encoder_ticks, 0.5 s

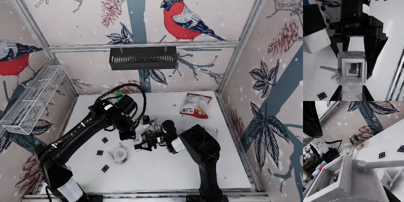R joints 31 117 44 68 -74 33, 257 33 139, -25 97 -1, 77 19 -61, 78. L joints -40 99 103 -79 11 34, 257 49 228, 7 -28 -96, -96 -26 1, 28. Camera -97 -62 895, 65 2 -76, 0 -100 -3
2402,3375,2554,2819,1207,2422,78,1598,3177,3216,1149,2169,2430,28

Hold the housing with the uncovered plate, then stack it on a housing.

2405,3375,2558,2839,1204,2425,66,1587,3176,3190,1179,2167,2417,22
